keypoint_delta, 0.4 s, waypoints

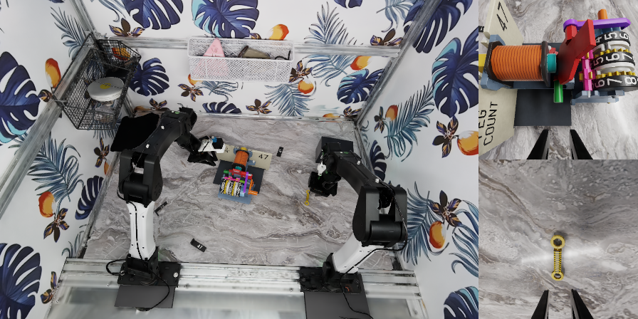R 311 871 441, -14 99 5, 95 14 -29, 21. L -83 797 534, 64 76 -14, -23 1 -97, 19. Camera 936, 2 83 56, 100 -2 0

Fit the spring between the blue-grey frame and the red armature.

R497505501500499516509500514 L500500500501500504499500495
